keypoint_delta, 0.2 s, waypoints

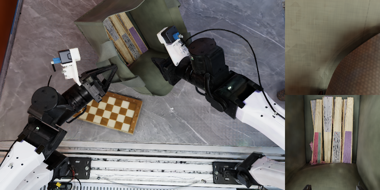R 49 594 314, -60 49 63, 72 1 69, 48. L -87 564 258, 73 1 68, 44 -77 -46, 18. Camera 817, -1 95 31, 100 1 0

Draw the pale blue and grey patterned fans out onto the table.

R478499518507508501502509494 L501501500491516509508488492
